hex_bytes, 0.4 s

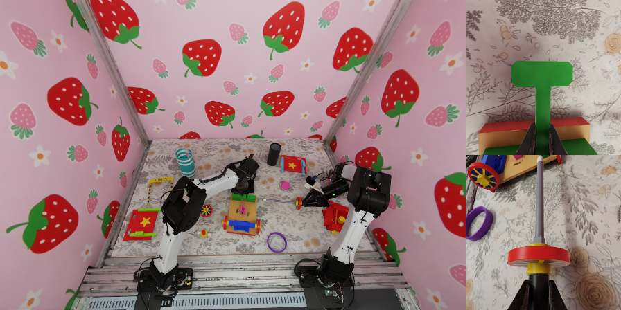R 356 813 429, -80 58 -17, 11 42 90, 19. L 68 809 495, 18 93 32, 98 -15 -10, 12. Camera 863, 1 74 67, 100 -1 0

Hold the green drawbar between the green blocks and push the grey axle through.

95576D77E7AC82778CFFF80080080080C807801FFF
